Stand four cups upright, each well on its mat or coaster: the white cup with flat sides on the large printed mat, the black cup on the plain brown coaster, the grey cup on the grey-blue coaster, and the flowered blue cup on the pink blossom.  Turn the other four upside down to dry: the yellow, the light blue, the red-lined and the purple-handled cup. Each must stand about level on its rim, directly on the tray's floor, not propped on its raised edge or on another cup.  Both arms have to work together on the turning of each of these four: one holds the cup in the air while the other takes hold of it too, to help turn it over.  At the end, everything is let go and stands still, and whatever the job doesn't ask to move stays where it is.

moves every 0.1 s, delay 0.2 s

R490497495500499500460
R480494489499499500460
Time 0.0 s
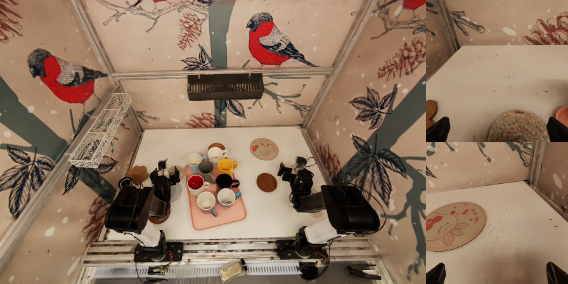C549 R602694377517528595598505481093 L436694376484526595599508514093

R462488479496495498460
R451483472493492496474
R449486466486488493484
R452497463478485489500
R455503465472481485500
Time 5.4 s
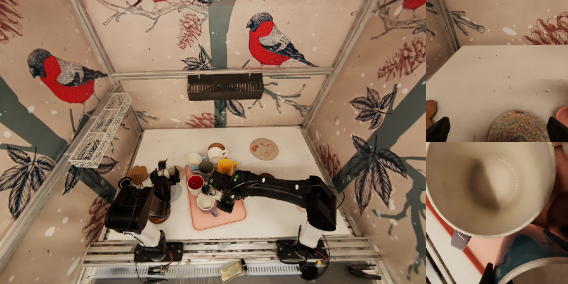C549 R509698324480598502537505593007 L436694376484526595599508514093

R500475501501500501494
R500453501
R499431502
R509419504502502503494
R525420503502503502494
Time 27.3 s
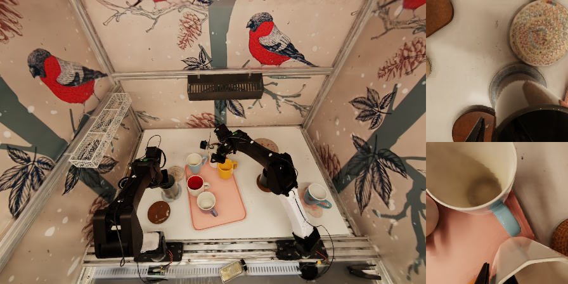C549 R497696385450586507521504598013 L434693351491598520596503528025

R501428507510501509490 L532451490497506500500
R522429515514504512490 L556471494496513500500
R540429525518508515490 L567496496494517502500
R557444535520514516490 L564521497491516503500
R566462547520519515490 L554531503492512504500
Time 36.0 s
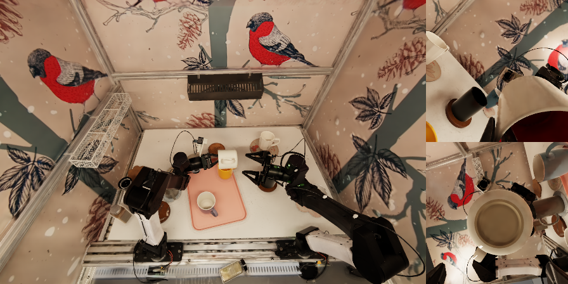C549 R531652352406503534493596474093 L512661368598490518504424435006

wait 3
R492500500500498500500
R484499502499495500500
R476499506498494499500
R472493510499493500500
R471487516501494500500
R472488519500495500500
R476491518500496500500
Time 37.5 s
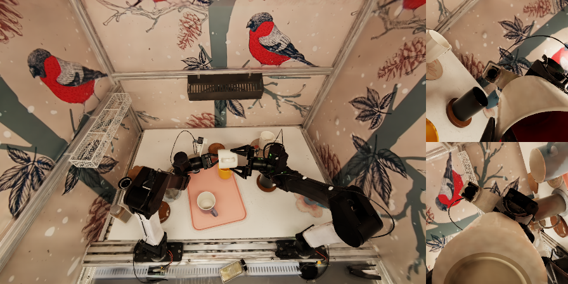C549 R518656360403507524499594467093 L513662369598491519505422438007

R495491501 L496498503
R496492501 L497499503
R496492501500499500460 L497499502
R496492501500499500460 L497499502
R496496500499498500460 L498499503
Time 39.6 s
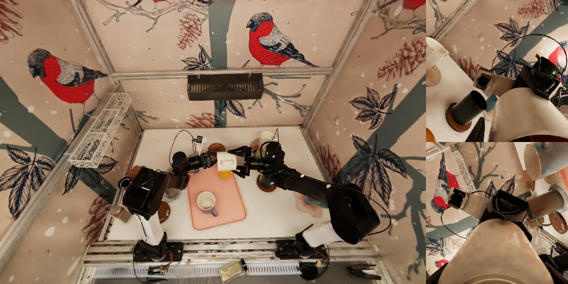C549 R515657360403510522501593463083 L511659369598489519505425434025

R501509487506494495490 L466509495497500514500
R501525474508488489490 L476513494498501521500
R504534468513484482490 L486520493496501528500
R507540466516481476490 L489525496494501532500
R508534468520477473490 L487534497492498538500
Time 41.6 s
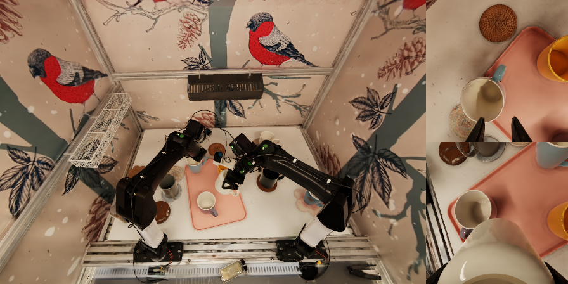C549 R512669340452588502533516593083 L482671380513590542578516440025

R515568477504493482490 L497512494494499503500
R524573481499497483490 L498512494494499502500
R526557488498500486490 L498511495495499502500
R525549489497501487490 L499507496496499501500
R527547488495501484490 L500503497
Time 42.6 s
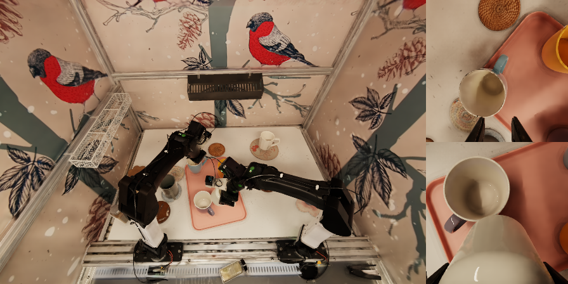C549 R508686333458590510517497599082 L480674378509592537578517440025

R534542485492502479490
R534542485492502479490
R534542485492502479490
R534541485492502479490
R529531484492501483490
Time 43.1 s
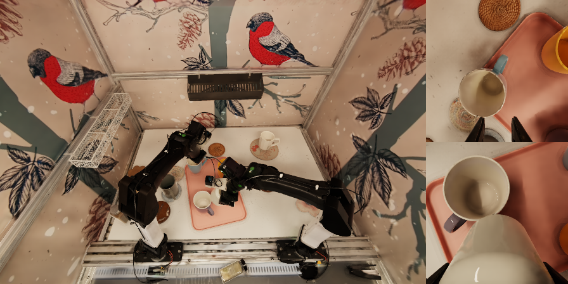C549 R508688333460591510517497598082 L480674378509592537579517440025

R518507489496501491490
R507493494
R503491496
R501491497
R499491499
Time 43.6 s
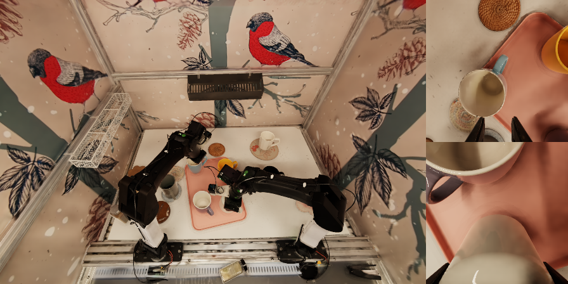C549 R517699330477597504518500598082 L480674378509592537579517440025

R498491501
R497494501
R497496501
R497498501
R497499501
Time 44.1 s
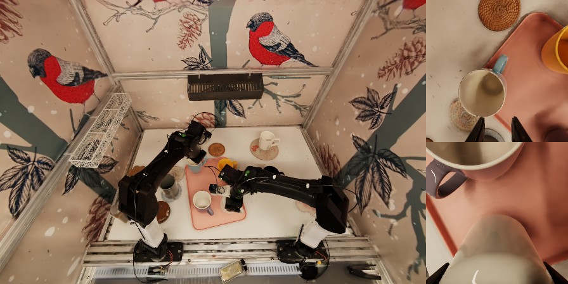C549 R517697329477597504519500598082 L480674378509592537579517440025

R498499501
hold
hold
hold
hold
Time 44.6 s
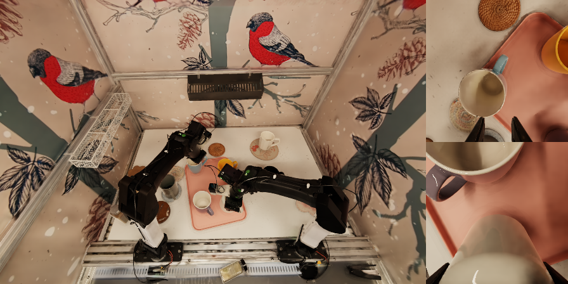C549 R517697329476597504519500598082 L480674378509592537579517440025

R496506501500499502490
R492511502499499504490
R493516502499499503490
R497524501
R504529498497499498490
R508532495496499496490
R508528495496499495490
R508525495497499496490
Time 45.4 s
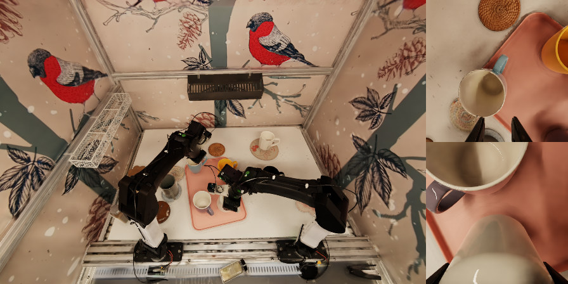C549 R514698330472596505518500598082 L480674378509592537579517440025

R506521496497499496490
R507519496497499496490
R506517497497499496490
R506517497497500497490
R506517497497499497490
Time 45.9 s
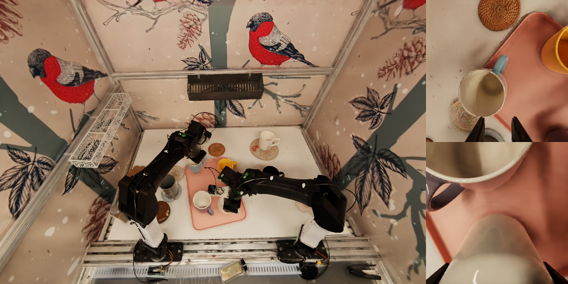C549 R515701330473596504518501598082 L480674378509592537579517440025

R506517497497499497490
R506514496498499497514
R505509498498500498512
R503503499499500499511
R505502499
R508492498
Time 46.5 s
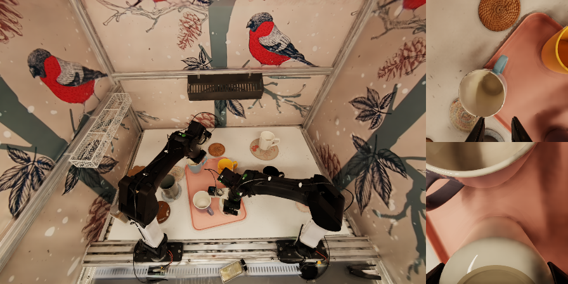C549 R515704329474596503518502598092 L480674378509592537579517440025

R511481497
R520458499
R526436503501502499500
R540429515505510504500
R554437521507518506500
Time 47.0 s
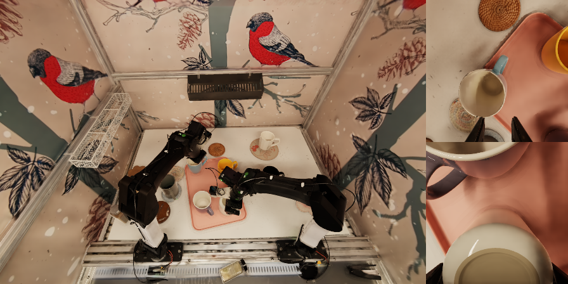C549 R518700329476597501518503598092 L480674378509592537579517440025

R565456523507527506500
R564469524507533507500
R562479524507536507500 L507502501
R559480529509539509500 L515503503
R556478534511540511500 L532507505495498500500
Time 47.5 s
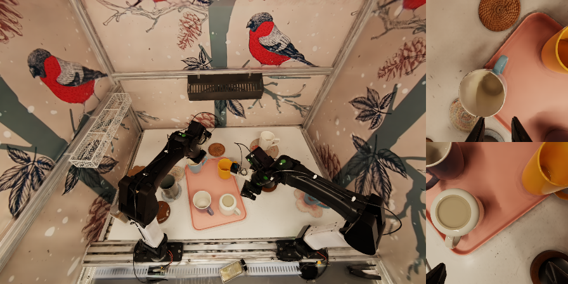C549 R537677340465592521545497589092 L480674378509592537578517440025

R555476537513541512500 L543511508492495500500
R555475539514541513500 L550515507487491500500
R555474540514540513500 L548520501483489501500
R552474538513533511500 L537523496483489502500
R548474536511526508500 L527526492484490502500
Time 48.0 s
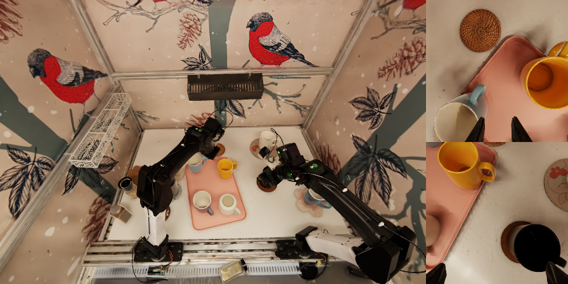C549 R560670352470583548583497556092 L499676384512594533579512439025

R537478529508516505500 L511525487487492503500
R526478523506508504500 L502522488490494503500
R511479517506503503500 L496515489492495503500
R503480511506500502500 L494510491494497503500
R498484507506499501500 L494509492495498503500
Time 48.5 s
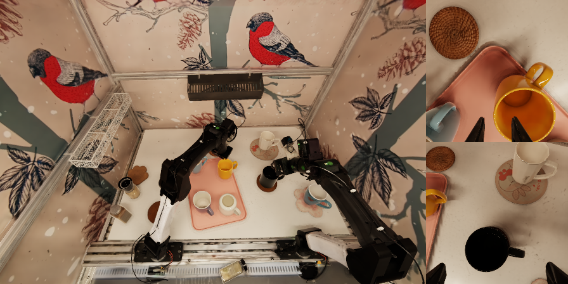C549 R577666362480577560596501529092 L511683385510597523583505444025

R499485506505500500500 L494507492495498503500
R500485507505500500500 L494507492496498502500
R500485506505500500500 L494507492496498502500
R500487506505500500500 L495507493496499502500
R501492504503501500500 L495506494497499502500
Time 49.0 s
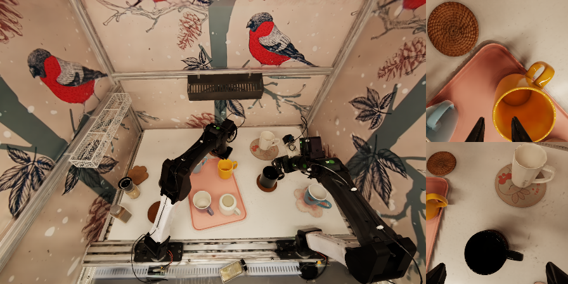C549 R577664363479576561595502530092 L511684384509597522584504446025

R501496502 L496504495497500502500
R501497501 L497504497
R501498501 L499502499
hold
hold
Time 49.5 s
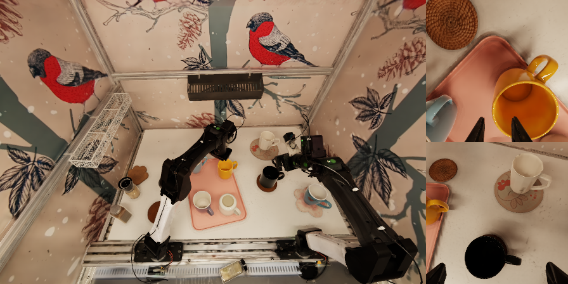C549 R577661364479574564595501530092 L509685383507598519584504447025

hold
hold
L500498502
L500498501
L500497501
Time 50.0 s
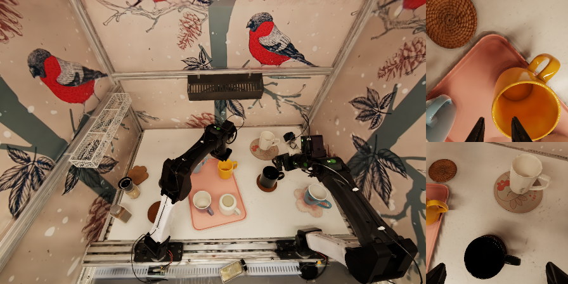C549 R577661365479574564595501530092 L509686382507598518584504446025

L500497502
L500506503
L499516505
L498527505
L498533504
L499526505503500498500
L501516507505500497500
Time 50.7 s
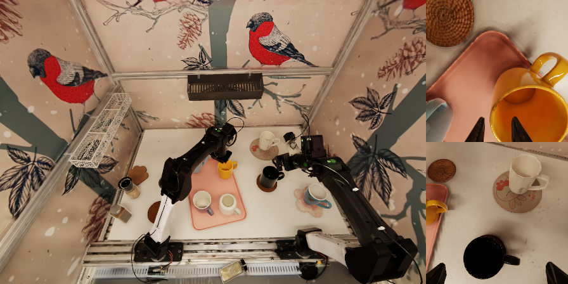C549 R577661365480574564595501530092 L509692382505599516584504446025

L502503507505500497500
L502493507506500496500
L501489506505500497500
L500490504504500497500
L499489503504500498500
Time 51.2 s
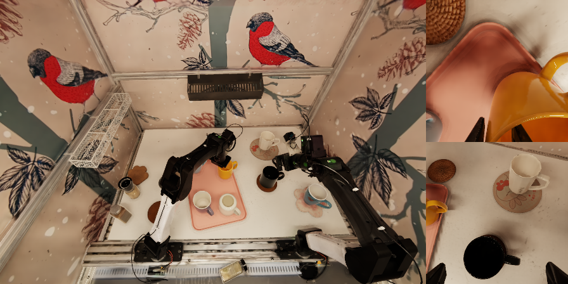C549 R577661365480574564596501530092 L509701382505599516584504446025

L499489502503500498500
R491500497500499502500 L498489502503500498474
R483499494499499504500 L498490502503500498474
R471498489497496515500 L498490502503500498488
R463498486496494526500 L501489502503500498493
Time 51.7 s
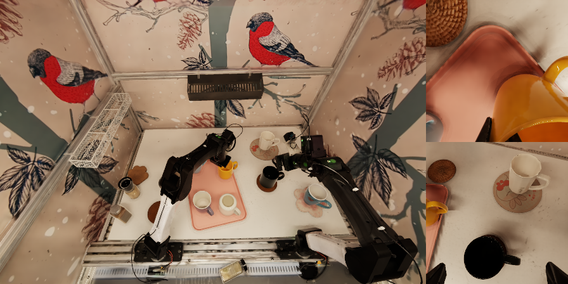C549 R576661365479574564596502530092 L509701382505598517584505446010

R460498484494492536500 L502480503503500498493
R456501482491490543500 L502471503503500498493
R455504481489488547500 L502458500499497491493
R454502481489487549500 L502446497497494483493
R453497481491486549500 L502447491492489471493
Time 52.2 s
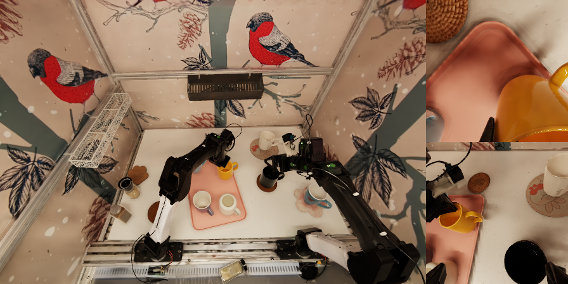C549 R565659361452565560588533534092 L508699382506599516584504446007

R455491482492486549500 L503452485488485461493
R458487484494486547500 L507462481485484456493
R462485484495487544500 L513470480483485453493
R464484485497487541500 L521473483484486451493
R465482485498488538500 L525470486485486448493
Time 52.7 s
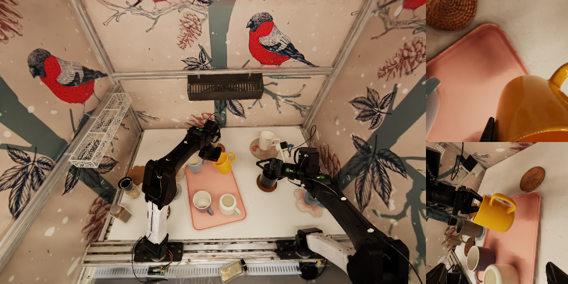C549 R551662356419534548552579533092 L502684378534593510588471463007

R467483487499489532500 L525464487487486447493
R470483487500492527500 L525458490489487446493
R475483488503494519500 L524453492491488447493
R480487490504498513500 L523451494492490447493
R490492495504501508500 L522449495494491449493
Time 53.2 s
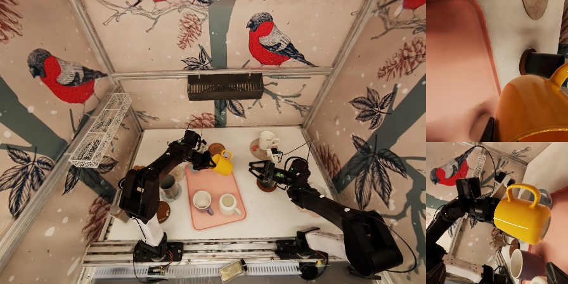C549 R537661353407502536513595529092 L502683368573568508569427497007

R497500497502502504500 L519446494496492451493
R502506499 L518443493499495457493
R502509499 L516440491502497461493
R501512498 L517442489505499468493
R501513498497501499500 L518446489508502475493
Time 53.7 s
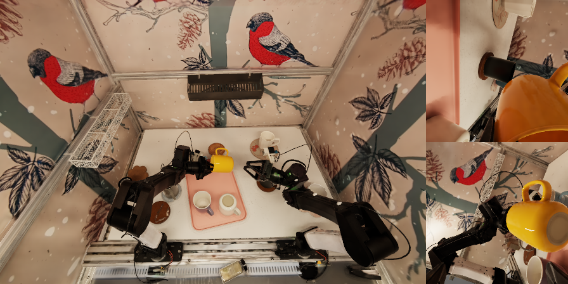C549 R533655352406491534503594535092 L505680364592534519529407523007

R501512499497501499500 L517452492510504482493
R500507500 L513459496512505488493
R500503500 L508467498512504491493
L506474498511504493493
L506477498510504494493
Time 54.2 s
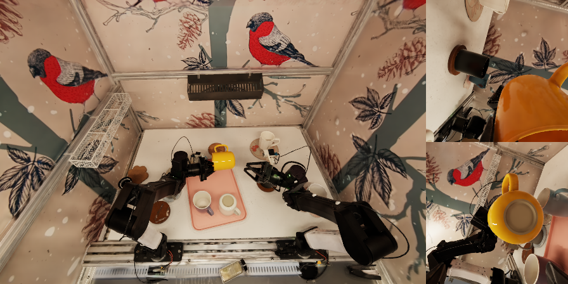C549 R534658351407492535504594533092 L508672362596516523509404527007

L506479497510504495493
L505482498509504496493
L504484499508503496493
L503487501507502497493
L502490502506500498493
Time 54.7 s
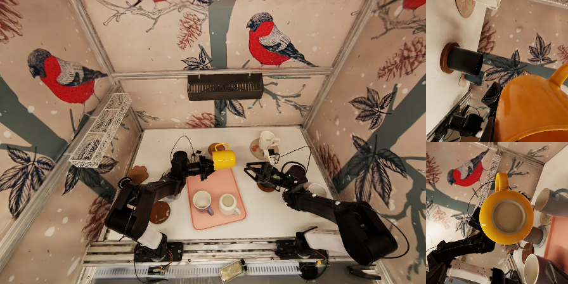C549 R534658351407492535504594533092 L509669361597512521507403524007

L501494503504500499493
L501497503
L500499504
L500500504
L500501503
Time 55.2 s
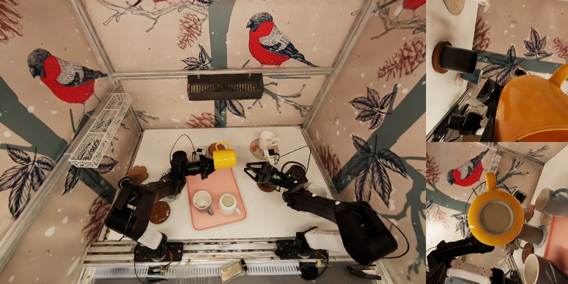C549 R534658351407492535504594533092 L510666361598508519504402518007

L500502502
L500503502
L500503502
L500503502
L500503502
L499503501
L499502501
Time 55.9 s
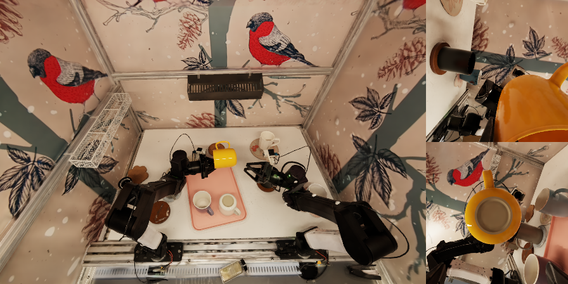C549 R534658351407492535504594533092 L510665361598508520504402517007

L499502501
L499502501
L499502501
L499502501
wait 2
R490500501500497500500
R480500502499494499500
R470497508499492499500
R466487516502492501500
R466482523503493502500
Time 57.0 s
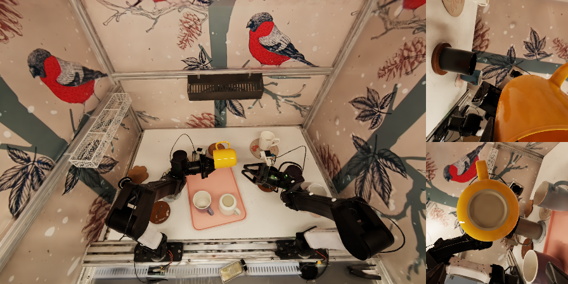C549 R530661351405494531504595530092 L510666362598508520505402518007

R467482526504494502500
R474480524505496502500
R479479521505497503500
R487484516504499502500
R491488512
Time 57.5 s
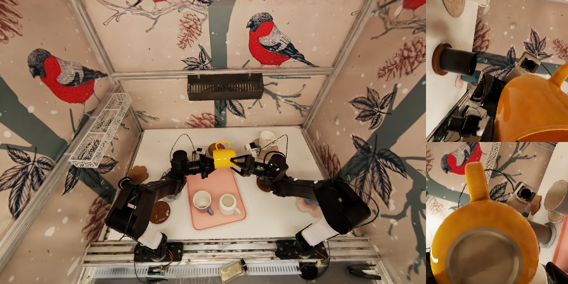C549 R517658358403493522501595532093 L510666362598508520505402518007

R495489508
R496490506
R497491506
R498492506
R498492506501501501460
